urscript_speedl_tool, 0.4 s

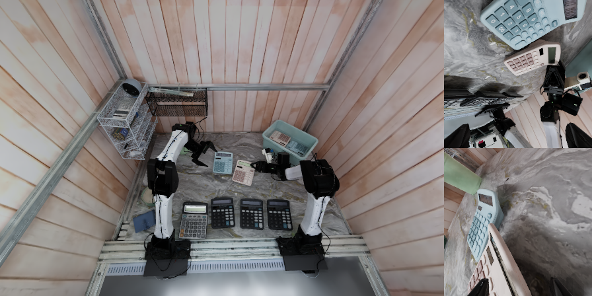R 203 852 558, -79 40 45, 59 71 39, 53. L -59 723 519, 68 73 -9, 53 -40 75, 86. Camera 893, 0 78 63, 100 0 0

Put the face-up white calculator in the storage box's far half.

speedl(in_tool([0.001, 0.001, 0.001, 0.00, 0.00, 0.00]), a=5) # right
rq_move(99) # right
speedl(in_tool([0.000, 0.000, 0.000, 0.00, 0.00, 0.00]), a=5) # left
rq_move(0) # left
